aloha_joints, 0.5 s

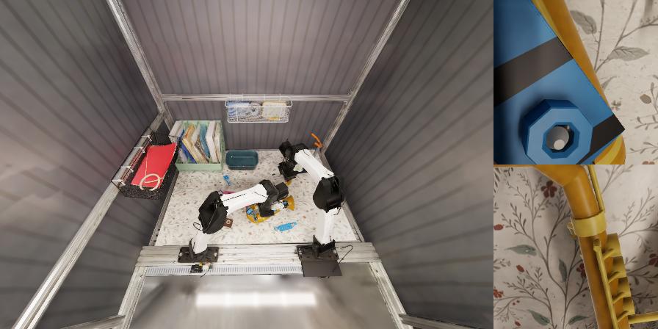R joints 17 117 109 -79 -2 90, 384 -177 147, 4 5 -100, -95 -31 -5, 50. L joints -62 116 99 -73 -2 22, 178 -40 111, 1 0 -100, -99 -11 -1, 25. Camera -125 54 897, 63 0 -77, -1 -100 -1
[-1.088, 2.016, 1.735, -1.278, -0.028, 0.378, 0.28, 0.298, 2.034, 1.902, -1.375, -0.037, 1.572, 0.57]

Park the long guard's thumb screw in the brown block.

[-1.088, 2.016, 1.735, -1.273, -0.029, 0.378, 0.00, 0.298, 2.034, 1.902, -1.375, -0.037, 1.572, 0.57]
